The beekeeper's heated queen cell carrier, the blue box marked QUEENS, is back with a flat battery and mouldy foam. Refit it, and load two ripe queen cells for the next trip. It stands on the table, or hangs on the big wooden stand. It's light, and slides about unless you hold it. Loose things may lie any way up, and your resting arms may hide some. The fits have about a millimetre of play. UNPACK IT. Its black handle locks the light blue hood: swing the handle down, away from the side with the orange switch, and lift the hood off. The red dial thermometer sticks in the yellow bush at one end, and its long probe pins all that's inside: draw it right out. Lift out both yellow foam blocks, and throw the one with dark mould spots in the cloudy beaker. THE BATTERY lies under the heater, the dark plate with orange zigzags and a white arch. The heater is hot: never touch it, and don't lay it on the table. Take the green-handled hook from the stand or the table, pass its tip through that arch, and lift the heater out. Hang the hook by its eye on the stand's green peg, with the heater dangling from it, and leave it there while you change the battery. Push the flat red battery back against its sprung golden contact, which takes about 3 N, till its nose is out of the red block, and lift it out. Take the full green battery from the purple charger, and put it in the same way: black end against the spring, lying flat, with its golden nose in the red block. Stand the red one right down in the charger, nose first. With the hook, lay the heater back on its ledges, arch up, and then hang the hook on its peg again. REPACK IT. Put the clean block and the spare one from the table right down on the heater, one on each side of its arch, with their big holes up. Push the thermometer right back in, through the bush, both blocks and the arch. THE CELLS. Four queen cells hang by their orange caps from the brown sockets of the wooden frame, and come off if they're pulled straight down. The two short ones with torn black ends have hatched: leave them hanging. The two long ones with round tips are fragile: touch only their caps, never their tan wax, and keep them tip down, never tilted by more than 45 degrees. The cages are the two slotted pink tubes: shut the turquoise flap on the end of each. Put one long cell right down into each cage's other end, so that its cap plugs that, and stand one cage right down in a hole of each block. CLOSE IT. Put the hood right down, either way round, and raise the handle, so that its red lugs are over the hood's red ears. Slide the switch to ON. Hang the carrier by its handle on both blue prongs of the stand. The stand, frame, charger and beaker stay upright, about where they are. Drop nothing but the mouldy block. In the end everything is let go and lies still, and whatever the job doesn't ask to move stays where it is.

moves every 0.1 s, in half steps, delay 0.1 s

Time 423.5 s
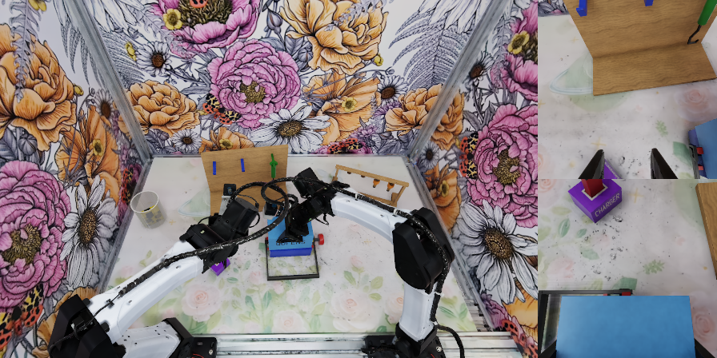C550 R505697357437578498494498600076 L470675356491565576600509504034

R512484490504502504490
R512486490
R512488490
R510488489
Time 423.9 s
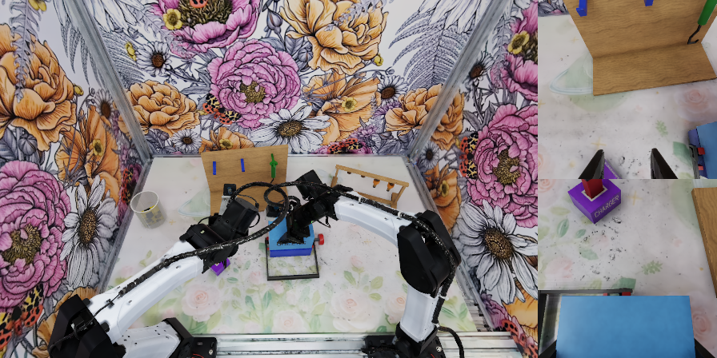C550 R505697357436577501495495600076 L470675356491565576600509504034

R510490489
R510490489
R510490489
R510490489
R510490489
R510490489
R510490489
R510490489
R510490489
R508490488
R508490488
R507490490
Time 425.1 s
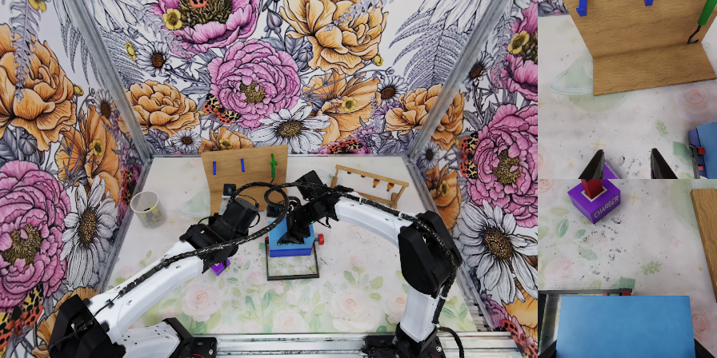C550 R506697357436577501495494600076 L470675356491565576600509504034

R504488491
R499480497
R501482498
R501482498
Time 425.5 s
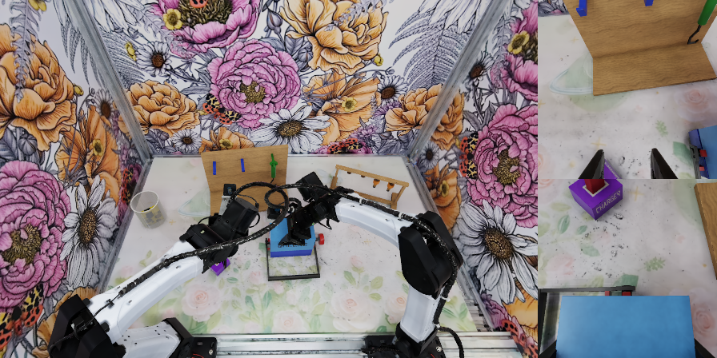C550 R506698356437577501495495600076 L470675356491565576600509504034

R501482498
R497484501
R496486503
R496488504
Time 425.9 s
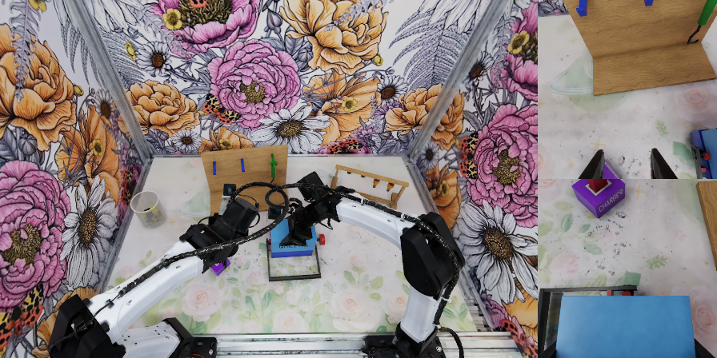C550 R507698355437578500495496600076 L470675356491565576600509504034

R494488504
R494488504
R493490505
R494490504
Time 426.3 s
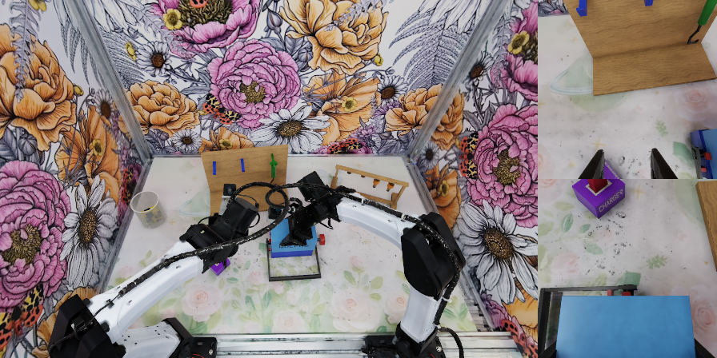C550 R507697355437578500495496600076 L470675356491565576600509504034

R494492504
R492492503
R492492503
R492494503
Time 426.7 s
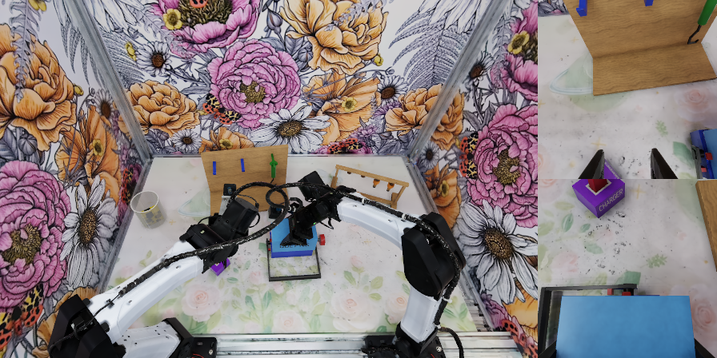C550 R508697355438578500495496600076 L470675356491565576600509504034

R492494503
R494494504
R494496504
R495498502
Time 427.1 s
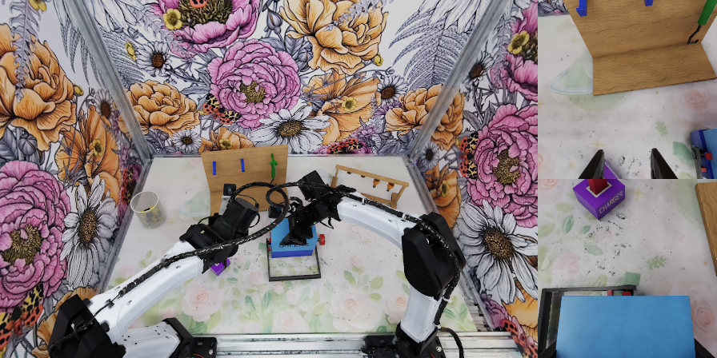C550 R507697355437578500495496600076 L470675356491565576600509504034

R496500503
R498500504
hold
hold
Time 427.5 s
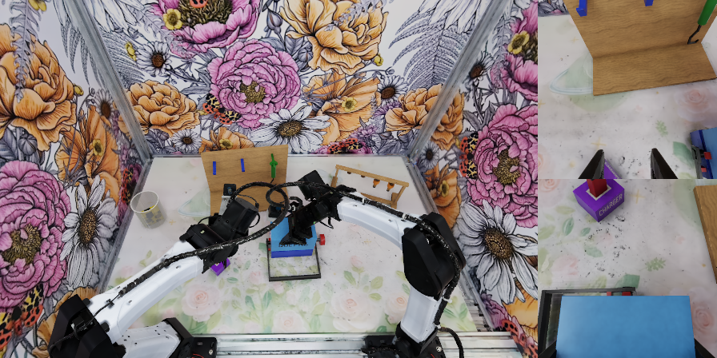C550 R507696355436577500495496600076 L470675356491565576600509504034

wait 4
R496504500
R491504500
R487506503
R486506506498498499490
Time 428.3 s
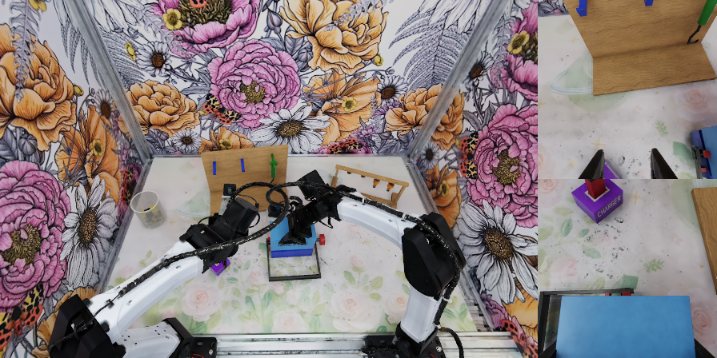C550 R506696356436577501495495600076 L470675356491565576600509504034

R486510506
R488516505496498496490
R493528501492498494490
R493530501490498493490
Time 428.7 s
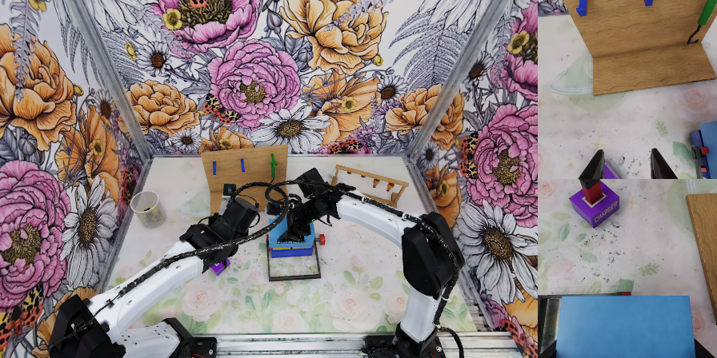C550 R505694357435576501496494600076 L470675356491565576600509504034

R494530504492498494490
R496532507492500494490
R497534505492500494490
R498538504492500494490
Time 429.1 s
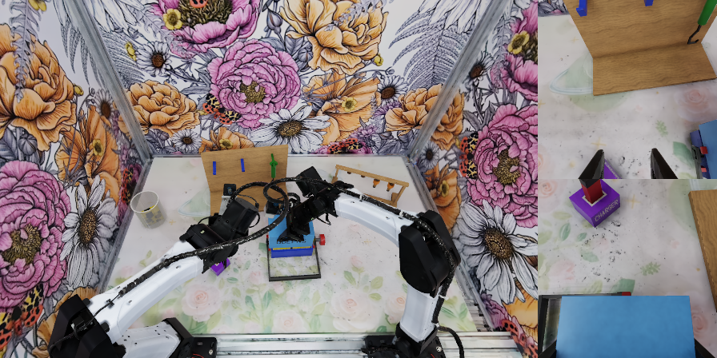C550 R505695357436577500496497600076 L470675356491565576600509504034

R498540504492500494490
R498542504493500492490
R499542502493500492490
R499542502495500493490
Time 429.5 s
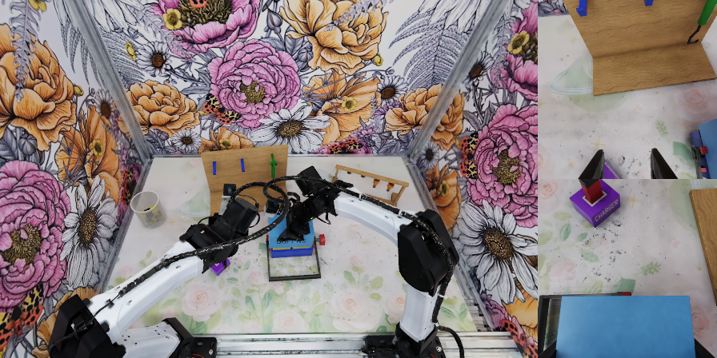C550 R505695357436577499496498600076 L470675356491565576600509504034

R499542502495500493490
R499542502495500493490
R499542502495500493490
R499542502495500493490
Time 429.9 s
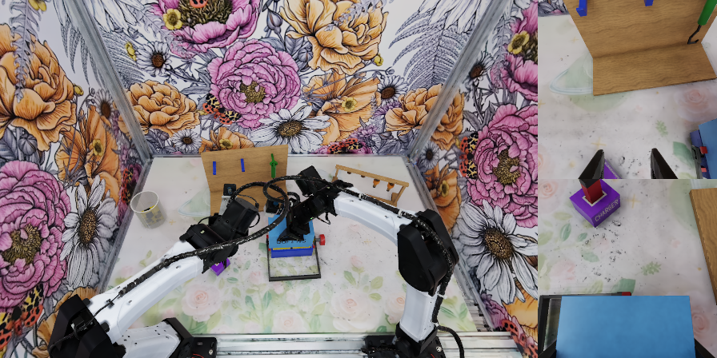C550 R505695357436577499496498600076 L470675356491565576600509504034

R499540502495498493490
R499542502495498493490
R499542502496498494490
R499540502496500494490
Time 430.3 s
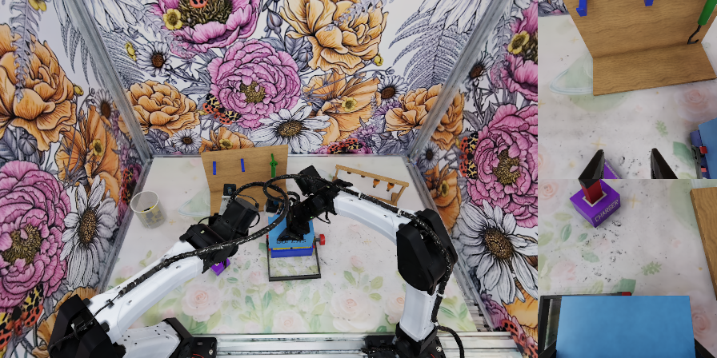C550 R505695358436577498496499600076 L470675356491565576600509504034

R502540501497500492490
R502540501497498492490
R503540499497498492490
R503540499497498492490
R503540499497498492490
R503540499497498492490
R504528496498498495490
R506518492498498495490
R505504494499496497490
R506492496503496499490
R507484495505496503490
R510476494507496504490
R513480491509496504490
R516482486509496504490
R515484483509496504490
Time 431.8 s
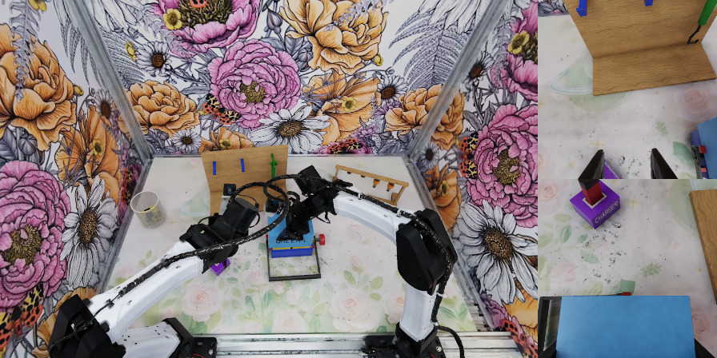C550 R505695357436576498495498600076 L470675356491565576600509504034

R514492485
R513498487502498501490
R513500487
R513502487
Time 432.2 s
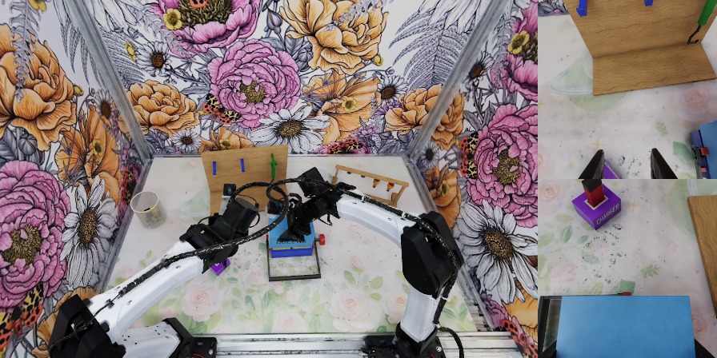C550 R505694357434575500495496600076 L470675356491565576600509504034

R512502488
R512502488
R512502488
R512502488
